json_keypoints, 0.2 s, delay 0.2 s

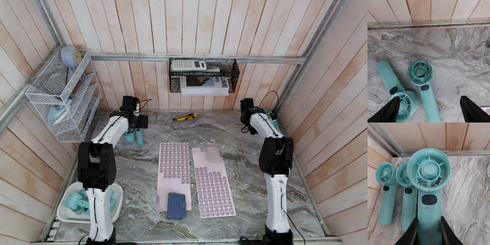R 561 -404 78, 29 -64 -71, -96 -17 -23, 31. L 563 256 117, 59 -3 -81, -5 -100 0, 80. Camera -93 48 896, 64 -3 -76, -2 -100 3
{"right": {"points": [526.0, -327.6, 163.7, 585.0, -400.0, 84.1, 536.4, -408.7, 72.3]}, "left": {"points": [492.7, 259.7, 214.1, 560.7, 205.7, 117.4, 566.1, 305.7, 117.1]}}

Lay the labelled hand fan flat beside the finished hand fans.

{"right": {"points": [522.0, -332.9, 138.8, 553.1, -415.9, 57.3, 533.4, -418.7, 55.1]}, "left": {"points": [507.9, 267.2, 186.3, 574.1, 218.2, 85.6, 578.6, 318.2, 89.8]}}
